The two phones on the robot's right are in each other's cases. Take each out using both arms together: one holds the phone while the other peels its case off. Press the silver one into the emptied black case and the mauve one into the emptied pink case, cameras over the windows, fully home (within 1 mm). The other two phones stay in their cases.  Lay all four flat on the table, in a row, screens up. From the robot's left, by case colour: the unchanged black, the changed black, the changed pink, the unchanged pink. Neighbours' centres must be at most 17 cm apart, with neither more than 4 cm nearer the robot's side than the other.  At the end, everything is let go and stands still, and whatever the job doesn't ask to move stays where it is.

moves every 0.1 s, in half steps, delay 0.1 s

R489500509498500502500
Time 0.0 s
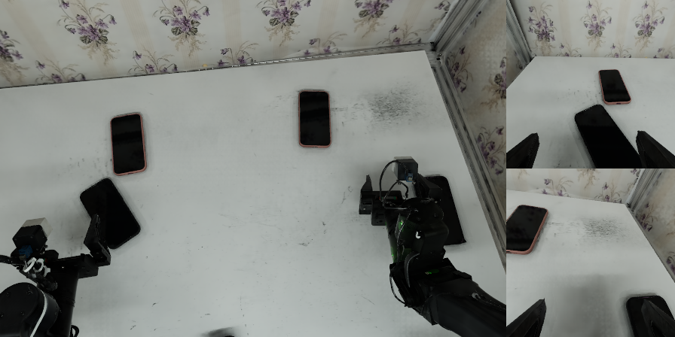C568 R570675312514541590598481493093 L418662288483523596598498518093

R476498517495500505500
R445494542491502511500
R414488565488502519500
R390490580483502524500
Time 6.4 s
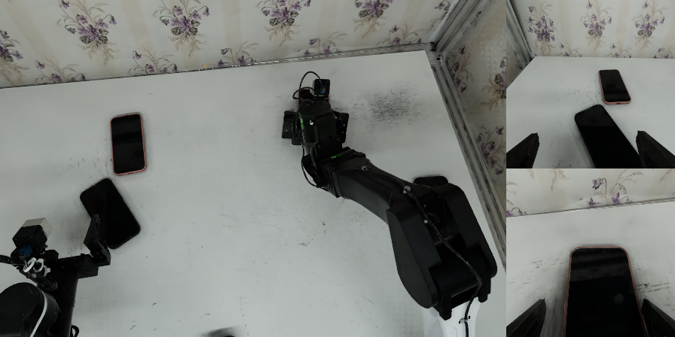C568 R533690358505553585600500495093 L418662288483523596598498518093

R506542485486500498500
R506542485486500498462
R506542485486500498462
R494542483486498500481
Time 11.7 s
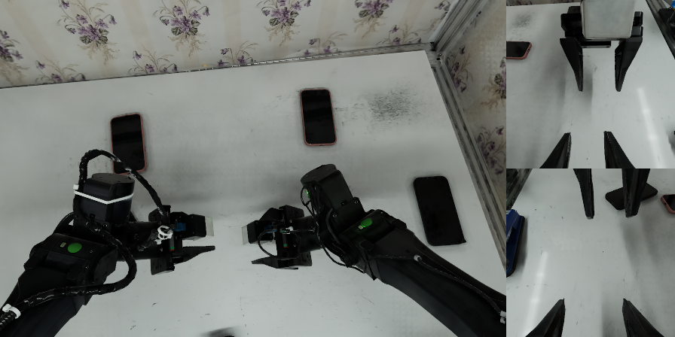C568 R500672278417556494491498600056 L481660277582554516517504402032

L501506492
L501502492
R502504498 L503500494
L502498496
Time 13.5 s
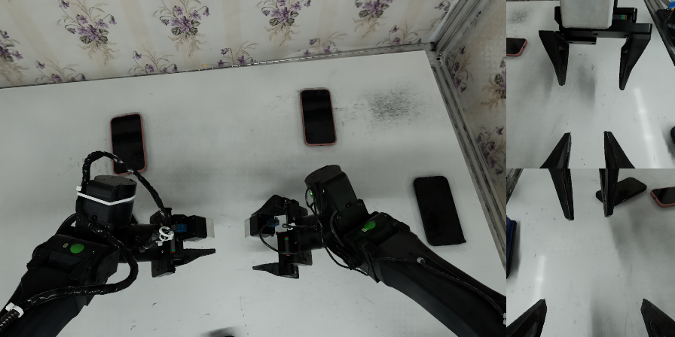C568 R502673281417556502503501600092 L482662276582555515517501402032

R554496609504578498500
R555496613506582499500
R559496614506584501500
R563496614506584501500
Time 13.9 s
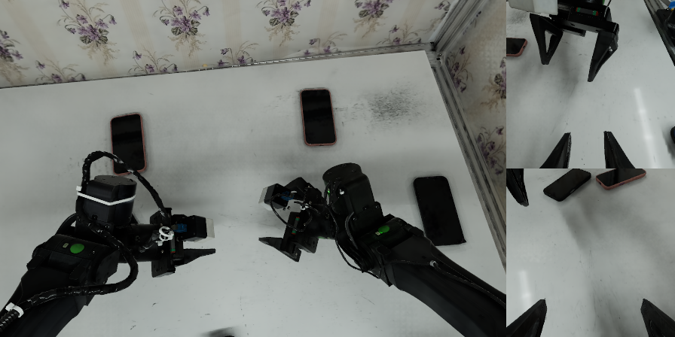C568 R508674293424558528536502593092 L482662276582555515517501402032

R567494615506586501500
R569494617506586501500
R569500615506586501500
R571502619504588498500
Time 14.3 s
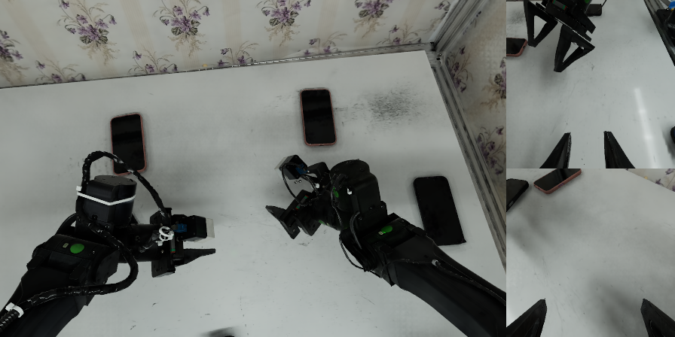C568 R515674306440559554567502574092 L482662276582555515517501402032

R573498621506588499500
R575490619508590501500
R577492614508588501500
R582498610506588499500
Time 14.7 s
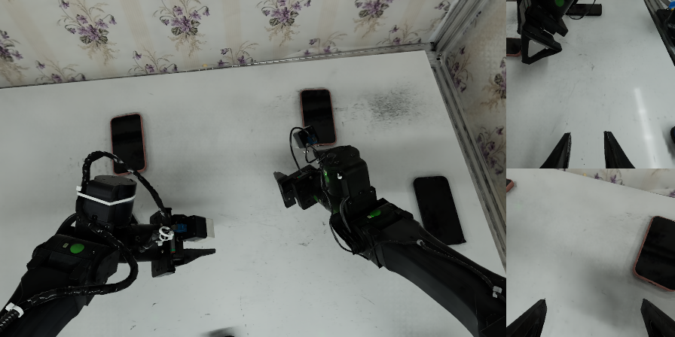C568 R522675321464560572590501544092 L482662276582555515517501402032

R583510602504576498500
R584520592502566496500
R578536573502548496500
R568546560503532494500
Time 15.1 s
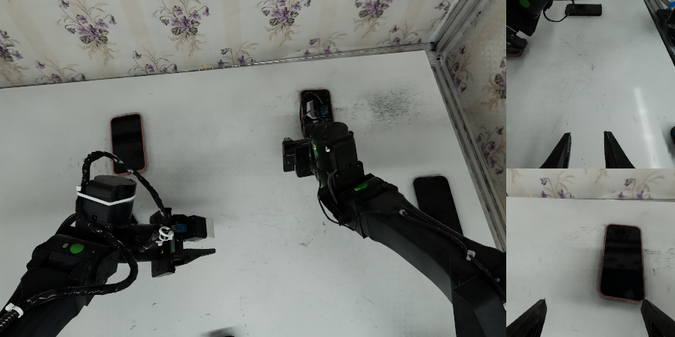C568 R529675336488559580599502514092 L482661276582555515517501402032

R550546540503520494500
R535538532506514497500
R521514529510512497500
R517498526512510497500
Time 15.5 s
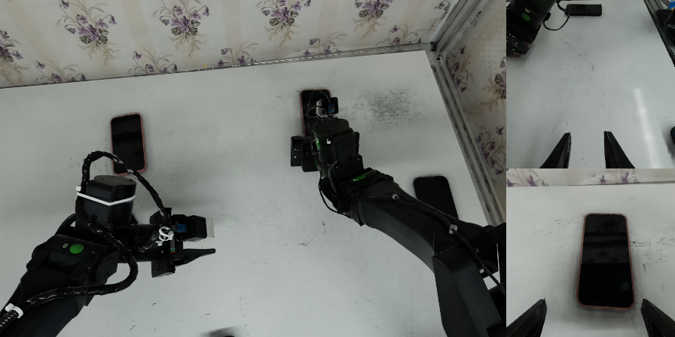C568 R534684339494562578600500507092 L482661276582555515517501402032

R518494522510510497500
R520494520510510497500
R520494520510510497500
R520494520510510497500
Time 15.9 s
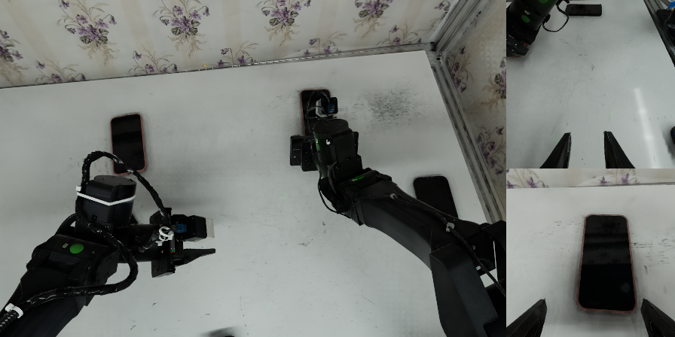C568 R534684340495561579600500507092 L482661276582555515517501402032

R518498516506508497500
R515500512504506498500
R507498507
R502496502
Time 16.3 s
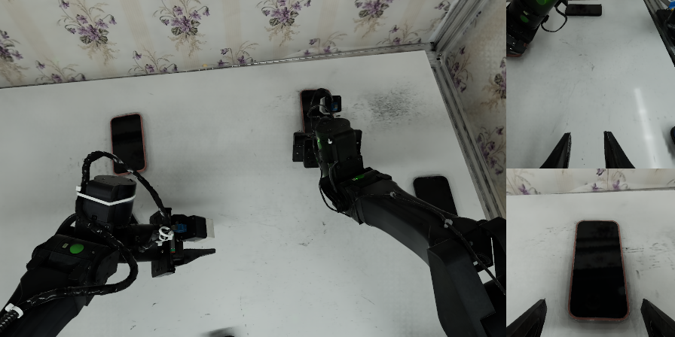C568 R536684342498559581600499503092 L482661276582555515517501402032

hold
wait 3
R497502506
R499504512
R500508532
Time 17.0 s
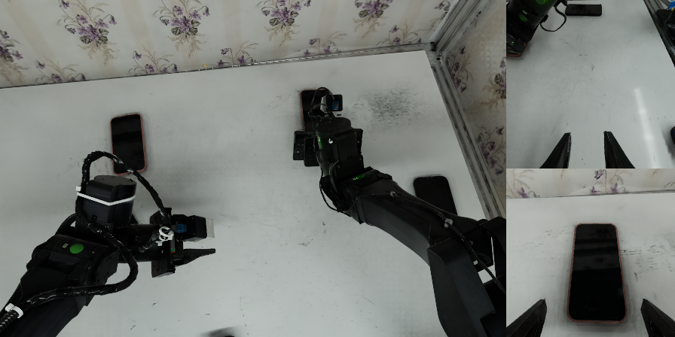C568 R536683343499558582600499502092 L482661276582555515517501402032

R503518547
R503526559496500498500
R503532559494498497500
R501540544495496495500
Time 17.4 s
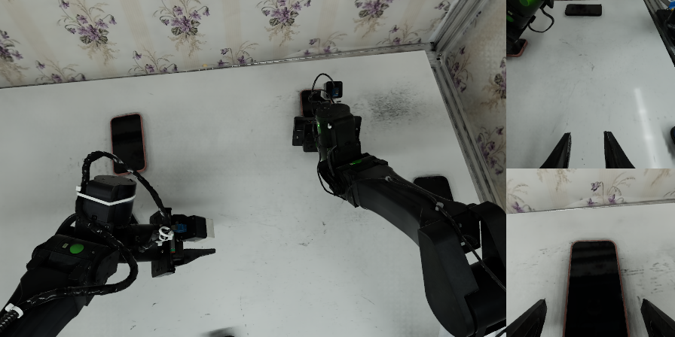C568 R537683352500555583600501500092 L482661276582555515517501402032

R501546530493496495500
R499550512493494495500
R498548502492494497500
R498534496494494497500
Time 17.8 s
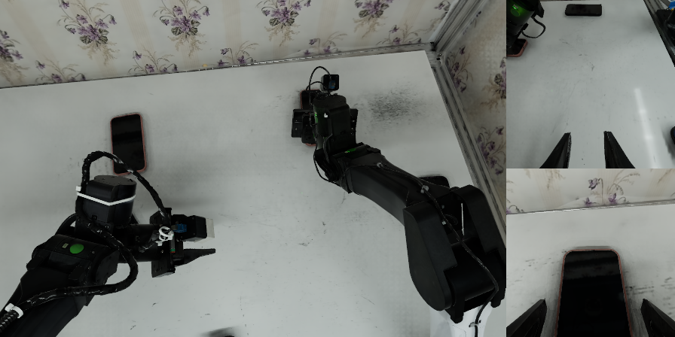C568 R537689358501556583600499499092 L482661276582555515517501402032

R496522498
R496512500
R496512500
R496512498
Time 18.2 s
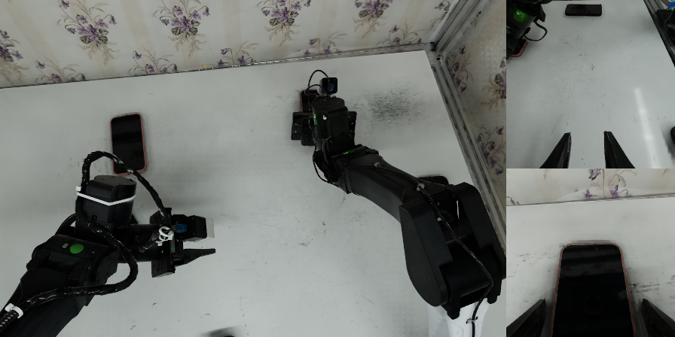C568 R537691358501557582600499500092 L482661276582555515517501402032

R496512498
R496510498
R496510498
R498510498
R500508498
R500504498
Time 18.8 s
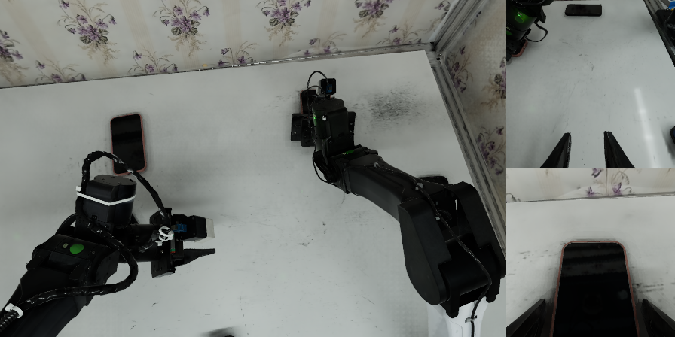C568 R537692358500558582600499501092 L482661276582555515517501402032

hold
hold
hold
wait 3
R500502498500500500463
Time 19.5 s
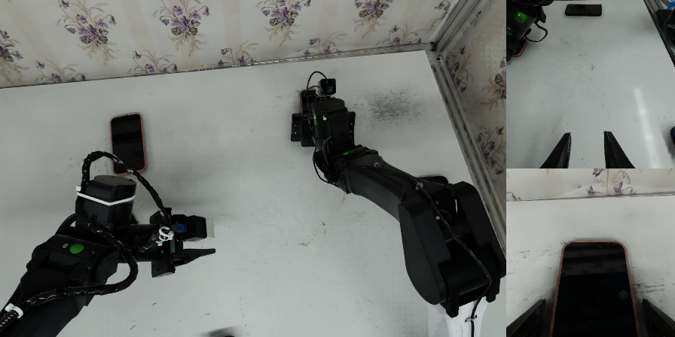C568 R537693358499558582600498502092 L482661276582555515517501402032

R500502498500500500463
R500502498500500500481
R500502498500500500481
R500502498500500500481
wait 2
R500494498
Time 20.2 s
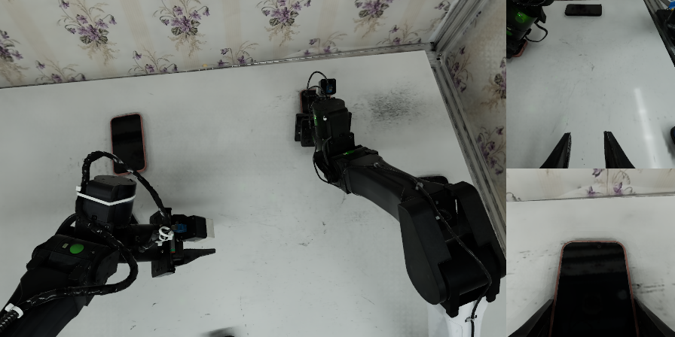C568 R537692358499558582600499502075 L482661276582555515517501402032

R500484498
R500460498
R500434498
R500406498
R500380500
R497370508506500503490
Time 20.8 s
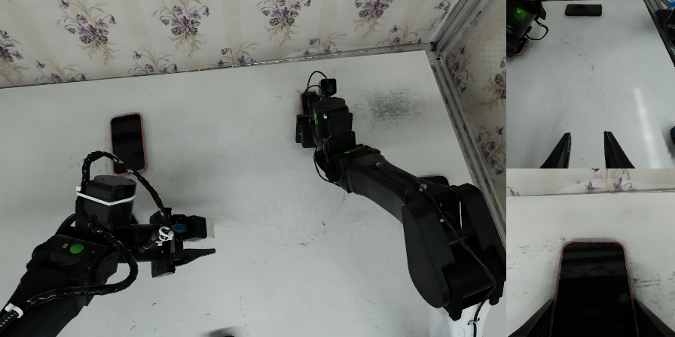C568 R537692356500561579600497502075 L482661276582555515517501402032

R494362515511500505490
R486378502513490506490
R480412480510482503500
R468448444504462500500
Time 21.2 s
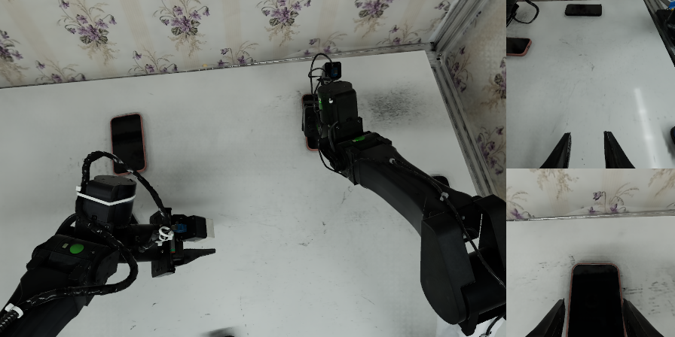C568 R536678357498559581600498504056 L482661276582555515517501402032

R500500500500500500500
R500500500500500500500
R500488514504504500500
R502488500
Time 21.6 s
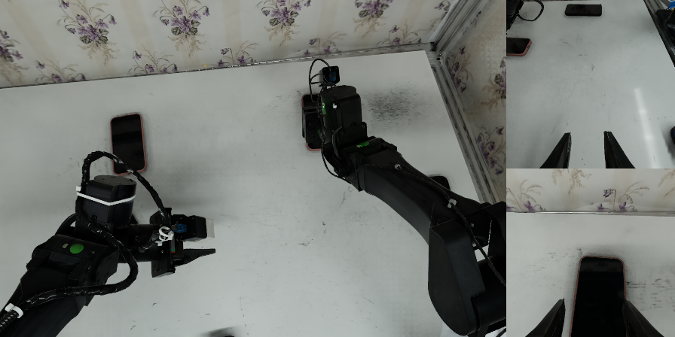C568 R535679354493560580599498510056 L482661276582555515517501402032

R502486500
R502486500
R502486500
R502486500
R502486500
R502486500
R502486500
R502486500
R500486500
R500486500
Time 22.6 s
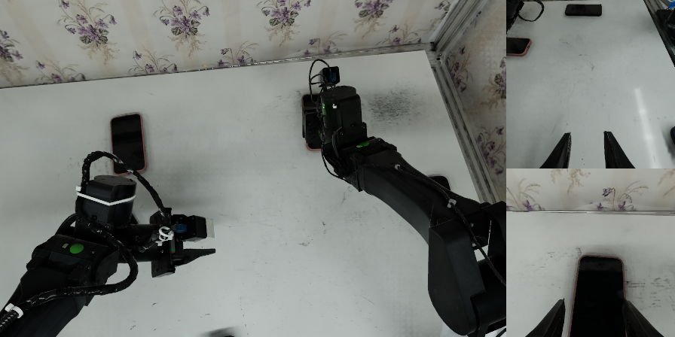C568 R536679354494560580599497510056 L482661276582555515517501402032

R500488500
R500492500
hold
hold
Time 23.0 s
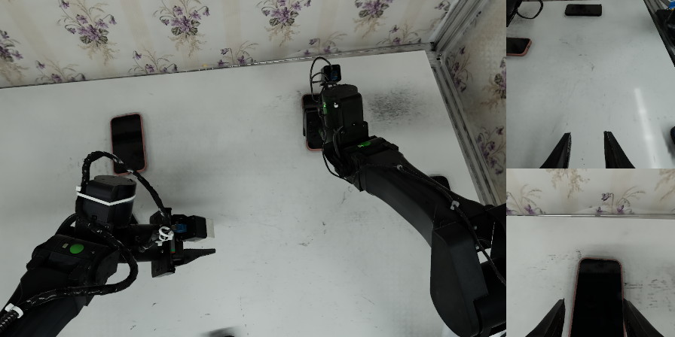C568 R536677354494559580599497510056 L482661276582555515517501402032

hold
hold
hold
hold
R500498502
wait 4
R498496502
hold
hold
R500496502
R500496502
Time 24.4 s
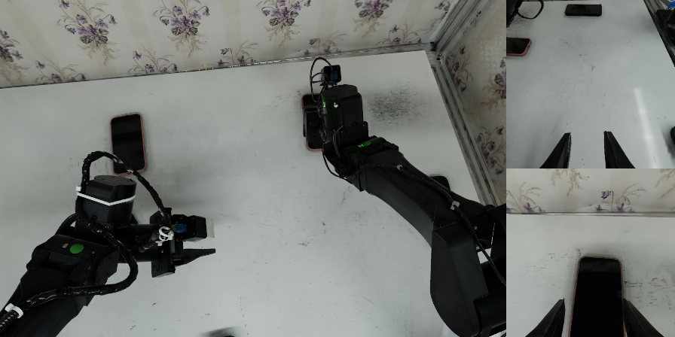C568 R536677354494560580600498510055 L482661276582555515517501402032

hold
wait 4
R503498488502504500537
R505496476502506500537
R512500451502510502519
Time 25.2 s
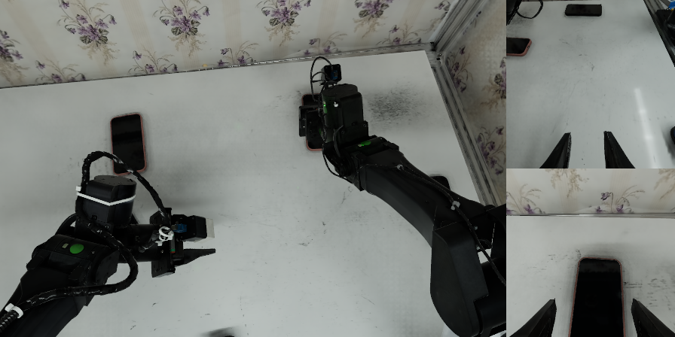C568 R536677353494559580600498509082 L482661276582555515517501402032

R516506431504514502500
R512522431504510502500
R505534442504506502500
R502540468504504502500
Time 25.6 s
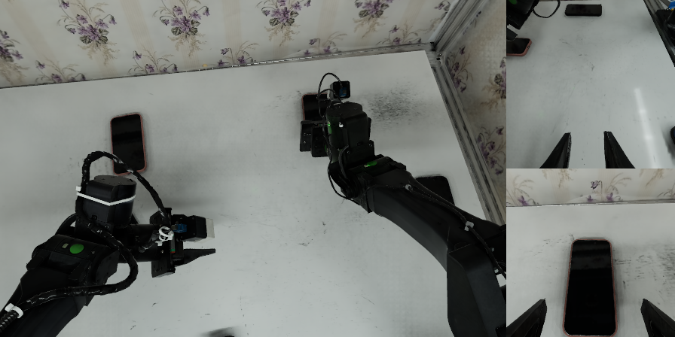C568 R539678344498560580600498503092 L482661276582555515517501402032

R500542482
R497526494
R495522493
R495526491
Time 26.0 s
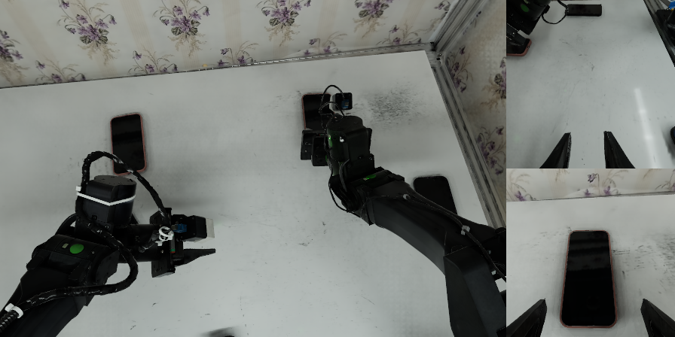C568 R540680341499558582600500502092 L482661276582555515517501402032

R495530489
R495530487
R495532487
R497530490
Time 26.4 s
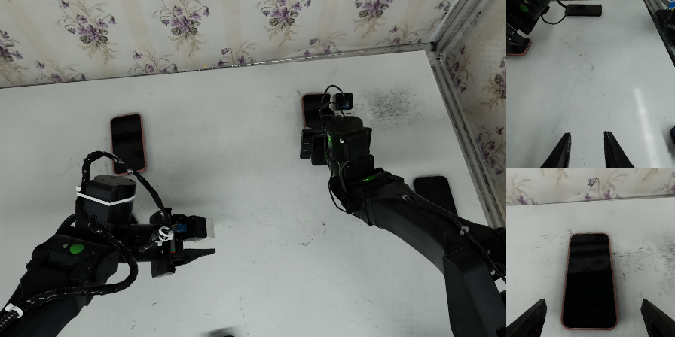C568 R540680341499557582600500502092 L482661276582555515517501402032

R499524494
R500518498
R500512498
R500506498
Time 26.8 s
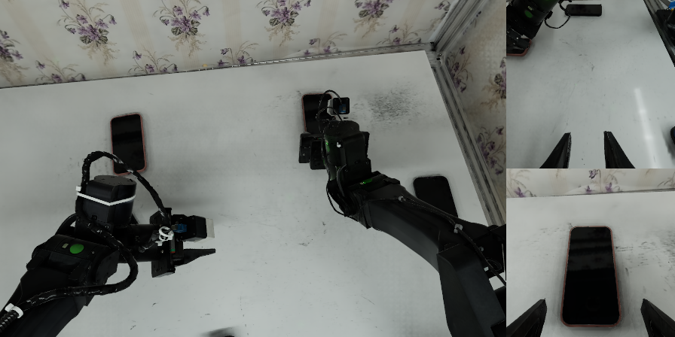C568 R539683340499558582600499502092 L482661276582555515517501402032

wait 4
R499502506
R498504514
R496508534
R494504556
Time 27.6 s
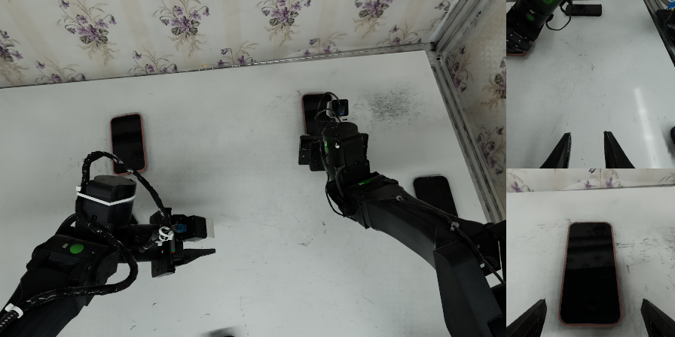C568 R539685340499559581600499502092 L482661276582555515517501402032

R491500574
R495502574504498500500
R499514558
R505526543
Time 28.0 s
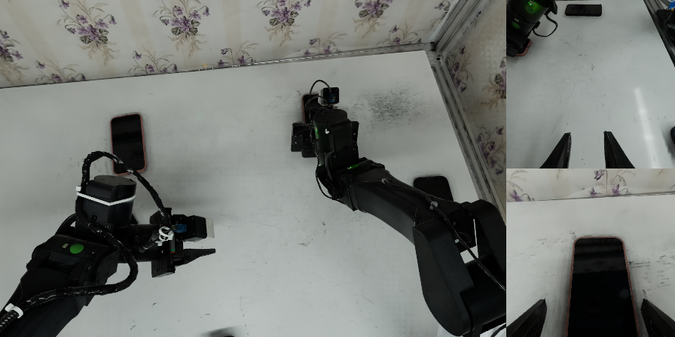C568 R536687350499557582600500502092 L482661276582555515517501402032

R507528527
R506522519
R504504517
R506502515
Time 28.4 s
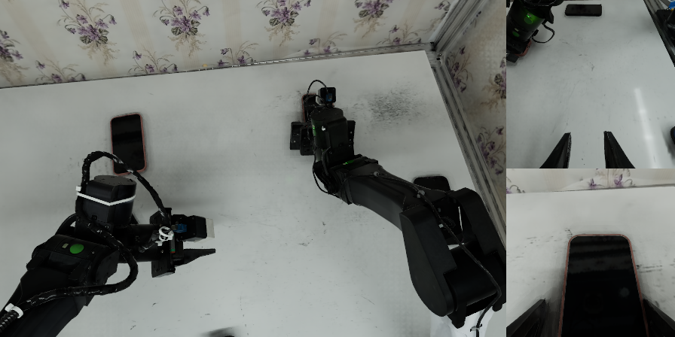C568 R536693353499558581600499501092 L482661276582555515517501402032

R507502513
R507500511
R507500509
R507502509
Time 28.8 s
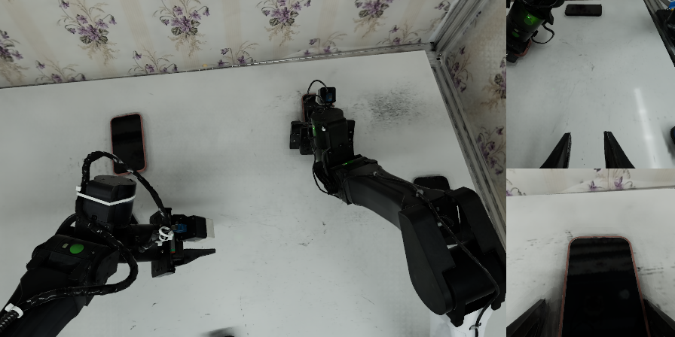C568 R536693353499557582600500501092 L482661276582555515517501402032

R507500509
R507502509
R505502505
hold
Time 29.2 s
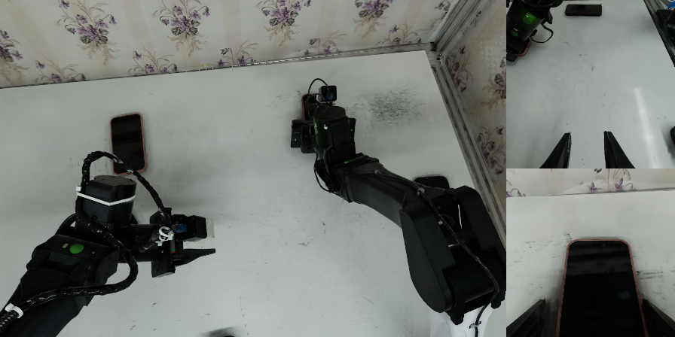C568 R536693354498557582600500502092 L482661276582555515517501402032

hold
hold
R500502498498500500463
R500502498498500500463
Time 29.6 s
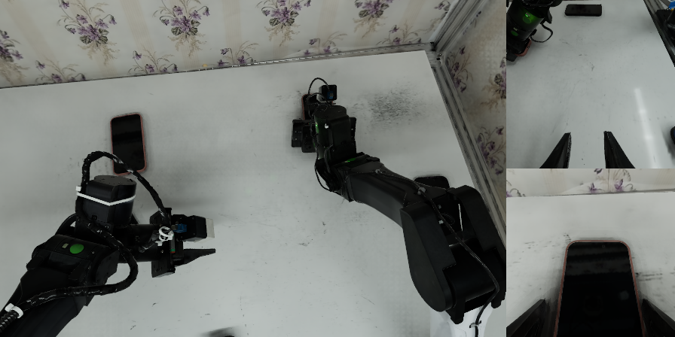C568 R537693355498557582600499503083 L482661276582555515517501402032

R500502498498500500481
R500502498498500500482
R500502498498500500481
hold
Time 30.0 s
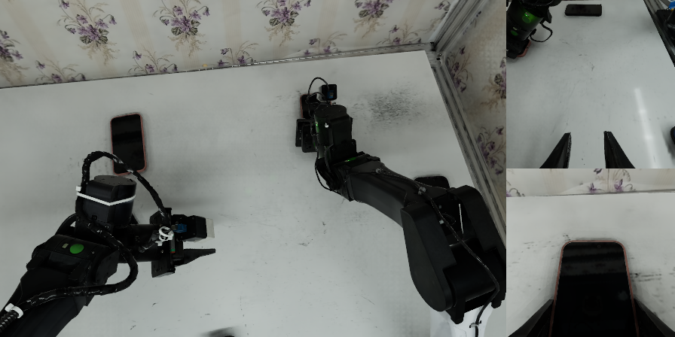C568 R537692355498557582600499503075 L482661276582555515517501402032

hold
R500494498
R500484498
R500458498
R500434496
R500408496
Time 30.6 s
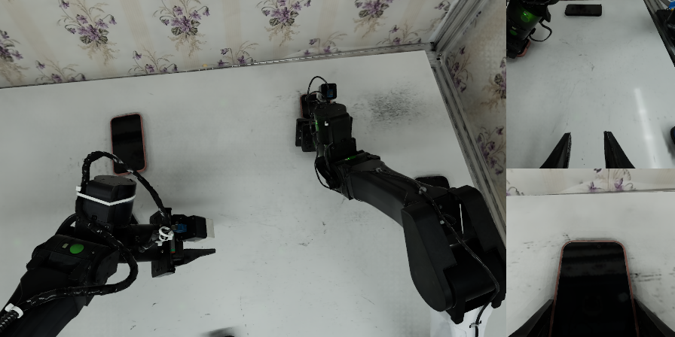C568 R537692355499559581600498503075 L482661276582555515517501402032

R500382498
R497374506510500503490
R494366517517500506490
R483374508523492509490
